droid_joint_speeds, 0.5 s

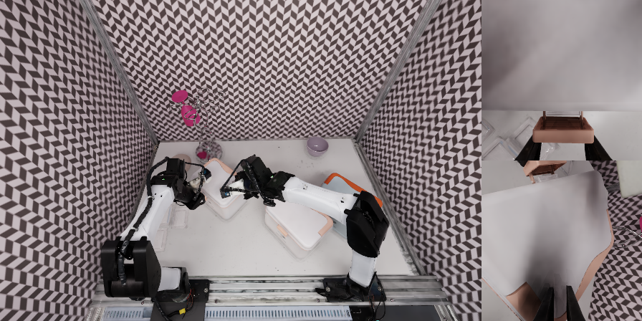R joints 50 109 87 -20 -1 -69, 344 104 171, 46 58 -67, 69 24 68, 10. L joints -1 79 61 -52 16 39, 299 252 135, 30 -28 -91, -68 -74 0, 42. Camera -109 62 878, 63 2 -78, 0 -100 -3

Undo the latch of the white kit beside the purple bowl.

[0.00, 0.00, 0.00, 0.00, 0.00, 0.00, 0.89, 0.29, -0.28, -0.55, 0.70, 0.57, 0.02, 1.00]
